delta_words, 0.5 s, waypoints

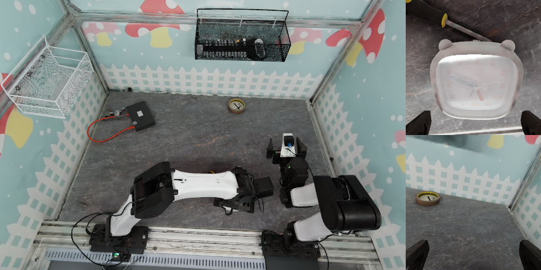R 343 723 474, 12 7 99, 97 -23 -10, 94. L 129 811 253, 2 99 14, 98 0 -18, 94. Camera 875, 2 82 57, 100 -2 0

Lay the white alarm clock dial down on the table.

L right 5 down 19 away 21 cw 2 tipright 1
